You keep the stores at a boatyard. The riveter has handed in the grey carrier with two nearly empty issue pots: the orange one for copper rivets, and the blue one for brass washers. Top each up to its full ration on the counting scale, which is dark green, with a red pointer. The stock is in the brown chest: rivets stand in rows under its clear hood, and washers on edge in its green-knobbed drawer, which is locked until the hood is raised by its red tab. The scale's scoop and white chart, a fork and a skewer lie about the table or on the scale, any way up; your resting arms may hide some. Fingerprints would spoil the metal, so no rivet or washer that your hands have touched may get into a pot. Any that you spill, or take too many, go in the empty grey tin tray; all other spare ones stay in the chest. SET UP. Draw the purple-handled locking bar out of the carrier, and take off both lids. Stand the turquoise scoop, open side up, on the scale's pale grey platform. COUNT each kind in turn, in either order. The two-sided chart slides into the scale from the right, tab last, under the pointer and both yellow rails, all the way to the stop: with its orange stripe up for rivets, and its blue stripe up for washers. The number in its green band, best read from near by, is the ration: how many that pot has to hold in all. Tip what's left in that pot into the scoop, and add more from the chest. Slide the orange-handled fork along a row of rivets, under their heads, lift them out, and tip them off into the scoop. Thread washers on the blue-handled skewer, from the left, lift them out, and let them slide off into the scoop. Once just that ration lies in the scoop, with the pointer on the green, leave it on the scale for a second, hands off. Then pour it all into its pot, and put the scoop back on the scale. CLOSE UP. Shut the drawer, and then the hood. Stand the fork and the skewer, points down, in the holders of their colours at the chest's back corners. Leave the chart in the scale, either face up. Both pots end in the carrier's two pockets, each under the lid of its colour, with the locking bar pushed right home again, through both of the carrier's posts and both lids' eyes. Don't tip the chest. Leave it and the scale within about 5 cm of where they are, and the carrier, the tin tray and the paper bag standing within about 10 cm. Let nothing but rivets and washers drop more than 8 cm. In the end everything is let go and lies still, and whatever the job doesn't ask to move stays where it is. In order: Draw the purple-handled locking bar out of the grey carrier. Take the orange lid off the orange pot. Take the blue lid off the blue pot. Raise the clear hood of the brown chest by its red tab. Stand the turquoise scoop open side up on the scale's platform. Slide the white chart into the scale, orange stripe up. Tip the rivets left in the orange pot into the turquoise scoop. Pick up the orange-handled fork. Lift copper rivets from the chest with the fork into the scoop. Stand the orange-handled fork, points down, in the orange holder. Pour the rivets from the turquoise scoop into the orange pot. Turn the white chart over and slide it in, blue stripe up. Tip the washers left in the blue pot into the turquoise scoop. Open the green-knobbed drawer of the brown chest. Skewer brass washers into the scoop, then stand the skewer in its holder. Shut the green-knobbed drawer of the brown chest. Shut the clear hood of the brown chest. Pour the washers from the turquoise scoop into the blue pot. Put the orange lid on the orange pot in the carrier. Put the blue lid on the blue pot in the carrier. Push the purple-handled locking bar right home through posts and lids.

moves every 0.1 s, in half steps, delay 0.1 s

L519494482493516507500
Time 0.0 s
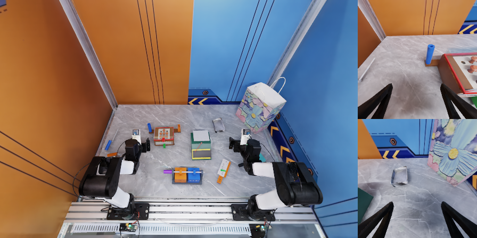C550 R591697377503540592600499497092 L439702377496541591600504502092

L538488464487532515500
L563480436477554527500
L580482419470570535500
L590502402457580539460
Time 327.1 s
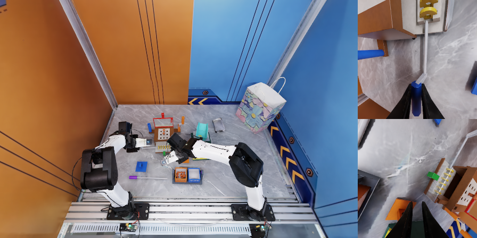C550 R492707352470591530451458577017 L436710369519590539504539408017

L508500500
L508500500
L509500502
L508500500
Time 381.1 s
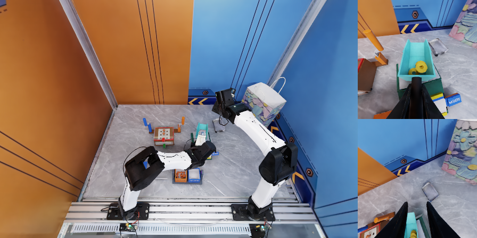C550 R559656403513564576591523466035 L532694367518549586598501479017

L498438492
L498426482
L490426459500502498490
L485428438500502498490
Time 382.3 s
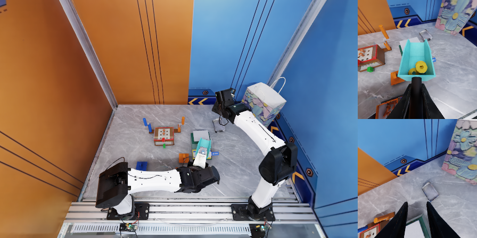C550 R559656403513564576591523466035 L527681329526555579595501468017

L417490382507484496490
L414496385508486498490
L414508389508486500490
L417514394508486500490
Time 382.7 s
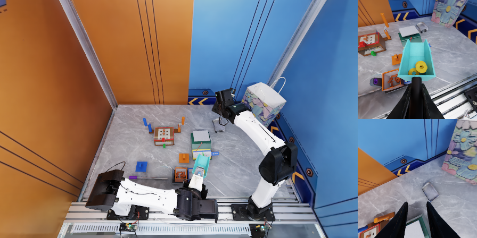C550 R559656403513564576591523466035 L521682305528557577594500466017

L427522411508486500490
L436526423510486498490
L449524468500486500490
L464522503491488504490
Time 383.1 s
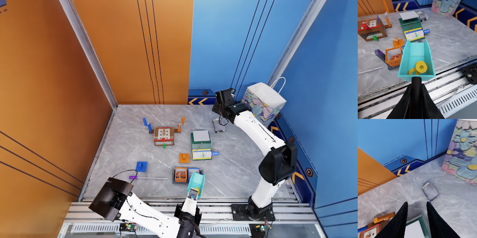C550 R559656403513564576591523466035 L513691284527560575594499467017

L472508524491488504490
L474500522497494505490
L476490511503500505490
L476486511507502505490
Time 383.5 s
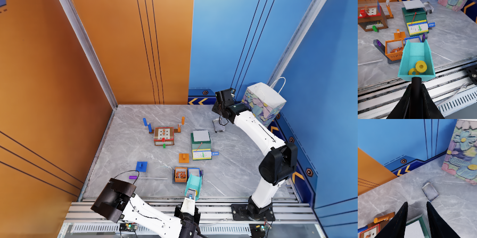C550 R559656403513564576591523466035 L513693286523565572596497473017

L476486513509502506490
L476484513509502506490
L478486513509502506490
L482488512509502504490
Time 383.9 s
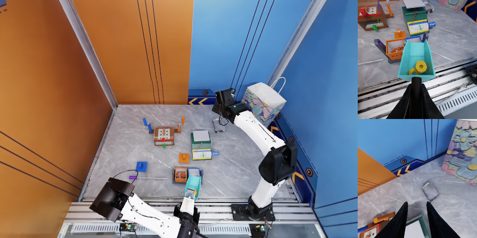C550 R559656403513564576591523466035 L512693286523565572596497473017

L487492509509502504490
L495494507507500503490
L501494504
L502496502
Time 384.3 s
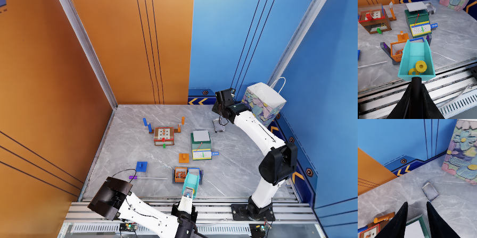C550 R559656403513564576591523466035 L510692288521564574596500472017

L504498499
L504498499
L504500499
L504500497
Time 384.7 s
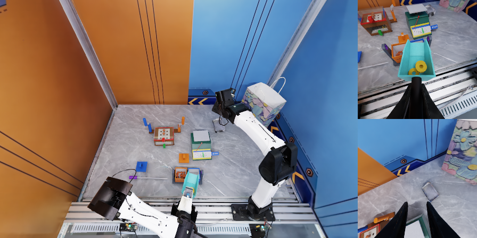C550 R559656403513564576591523466035 L509691288521563575596500472017

L504500497
L504500497
L504500497
L504500497
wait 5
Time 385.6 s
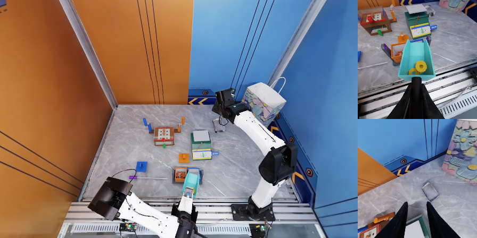C550 R559656403513564576591523465035 L510691288522563574596500472017

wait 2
L502508500
L502516502498502500490
L503510504492502502490
L503504505486502503490
L499500506483502506490
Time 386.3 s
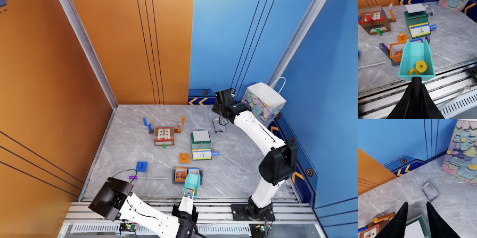C550 R559656403513564576591523465035 L511692288522563574596499472017

L499496504477502507490
L500488502475502505490
L502484500472502504490
L502484500473504506490
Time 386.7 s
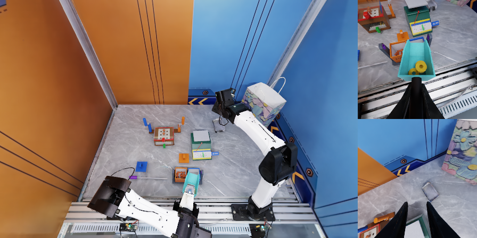C550 R559656403513564576591523465035 L511691290519569570596501473017

L498486498473504507490
L498488498473504507490
L498486498473504506490
L497490496478506504490
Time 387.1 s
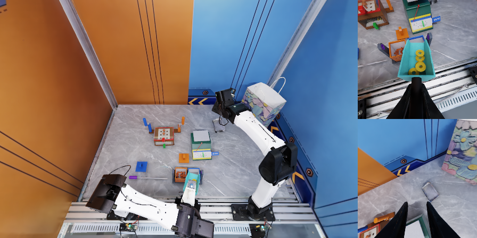C550 R559656403513564576591523465035 L511689291517576563596501473017

L496492493484506501490
L499490494482506502490
L500484500478504502490
L503478504474502501490
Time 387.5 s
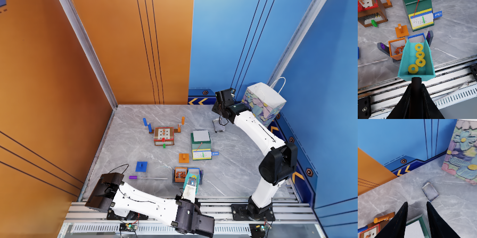C550 R559656403513564576591523465035 L511689291515579559596502473017

L503474504472504502490
L502476502470506502490
L502478500470506504490
L502478500470506504490
